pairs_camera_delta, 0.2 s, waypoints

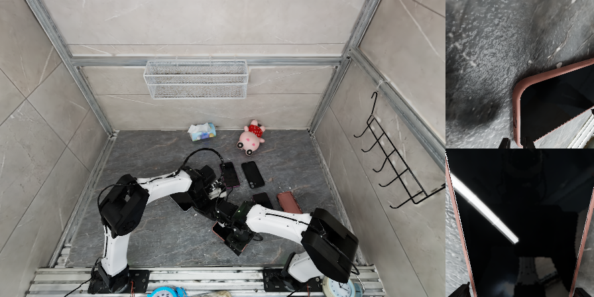R 70 359 819, 1 65 76, 66 -58 48, 71. L -40 285 871, 41 81 43, 65 7 -76, 12. Camera 888, 0 -64 -77

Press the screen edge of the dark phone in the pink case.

R: position x=+1 y=+0 z=-1 rotation rx=+0.1 ry=+0.2 rz=+0.5 | L: position x=+0 y=+0 z=+0 rotation rx=+0.0 ry=+0.1 rz=+0.0 grip=-1
